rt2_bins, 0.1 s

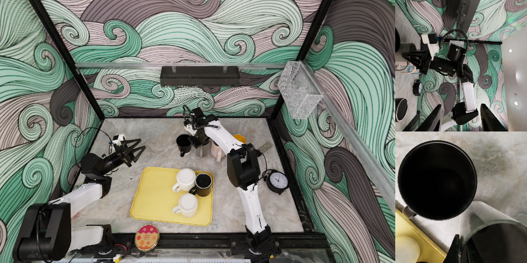R 444 -61 115, 24 21 -95, 65 -76 -1, 9. L 317 168 283, 55 -82 15, -1 17 99, 48. Camera -133 -67 898, 65 0 -76, 0 -100 0

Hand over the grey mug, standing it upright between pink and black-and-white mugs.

0 128 128 126 128 127 128 255 128 128 128 128 128 128 125
